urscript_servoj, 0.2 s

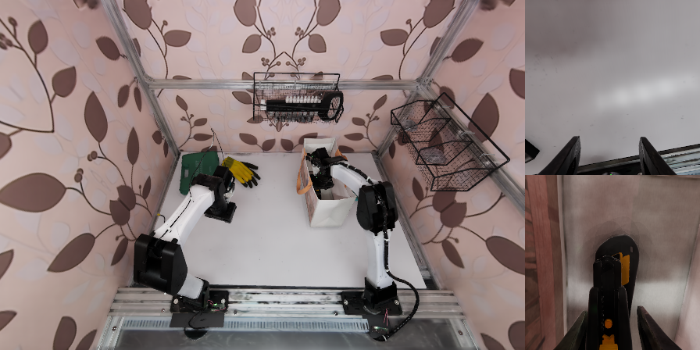R joints 17 128 105 -51 3 8, 479 -173 43, 27 3 -96, 14 -99 1, 41. L joints -16 85 72 -72 0 0, 263 232 140, 8 -3 -100, -28 -96 0, 53. Camera -127 76 891, 62 1 -78, 1 -100 -1
servoj([0.2958, 2.2344, 1.8261, -0.8888, 0.0512, 0.1358]) # right
rq_move(143) # right
servoj([-0.2804, 1.4873, 1.2643, -1.2599, 0.0036, 0.0073]) # left
rq_move(109) # left

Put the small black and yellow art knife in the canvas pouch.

servoj([0.3011, 2.1833, 1.8330, -0.9066, 0.0527, 0.1407]) # right
rq_move(146) # right
